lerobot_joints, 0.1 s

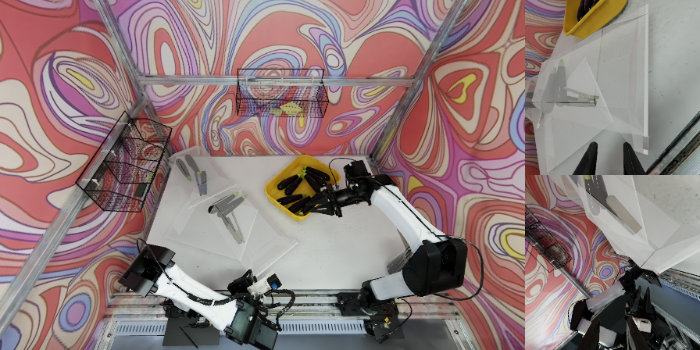R joints 11 84 73 -62 -62 52, 257 -104 248, -3 89 -45, -53 -39 -75, 25. L joints -114 78 47 -75 -53 -58, 62 107 134, 80 -16 -58, -57 -52 -64, 21. Camera -137 73 892, 64 -1 -77, -1 -100 0
{"right_j1.pos": 11.0, "right_j2.pos": 83.9, "right_j3.pos": 73.2, "right_j4.pos": -62.2, "right_j5.pos": -61.8, "right_j6.pos": 52.1, "right_grip.pos": 27, "left_j1.pos": -113.8, "left_j2.pos": 77.8, "left_j3.pos": 46.8, "left_j4.pos": -74.7, "left_j5.pos": -53.4, "left_j6.pos": -57.6, "left_grip.pos": 23}

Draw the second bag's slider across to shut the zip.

{"right_j1.pos": 11.0, "right_j2.pos": 83.9, "right_j3.pos": 73.2, "right_j4.pos": -62.2, "right_j5.pos": -61.8, "right_j6.pos": 52.1, "right_grip.pos": 27, "left_j1.pos": -113.8, "left_j2.pos": 77.5, "left_j3.pos": 47.3, "left_j4.pos": -75.4, "left_j5.pos": -53.5, "left_j6.pos": -57.8, "left_grip.pos": 24}
